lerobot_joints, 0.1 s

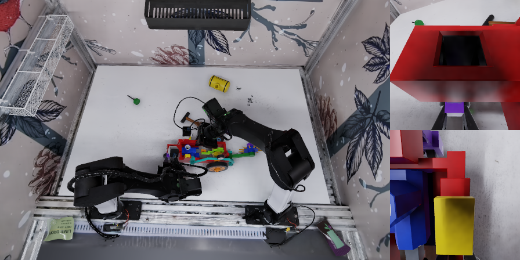R joints 37 104 70 -38 -27 -55, 267 -11 68, -5 54 -84, 100 10 0, 12. L joints -77 98 42 -37 -61 -75, 198 107 52, 85 22 -47, 9 -96 -27, 18. Camera -100 -22 908, 45 3 -89, 4 -100 -1
{"right_j1.pos": 36.7, "right_j2.pos": 104.4, "right_j3.pos": 70.1, "right_j4.pos": -38.4, "right_j5.pos": -26.9, "right_j6.pos": -55.1, "right_grip.pos": 13, "left_j1.pos": -76.8, "left_j2.pos": 98.1, "left_j3.pos": 42.4, "left_j4.pos": -36.9, "left_j5.pos": -60.5, "left_j6.pos": -75.1, "left_grip.pos": 19}

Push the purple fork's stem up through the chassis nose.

{"right_j1.pos": 36.7, "right_j2.pos": 104.4, "right_j3.pos": 70.1, "right_j4.pos": -38.4, "right_j5.pos": -26.9, "right_j6.pos": -55.1, "right_grip.pos": 0, "left_j1.pos": -77.3, "left_j2.pos": 99.7, "left_j3.pos": 45.2, "left_j4.pos": -41.5, "left_j5.pos": -60.3, "left_j6.pos": -77.0, "left_grip.pos": 0}
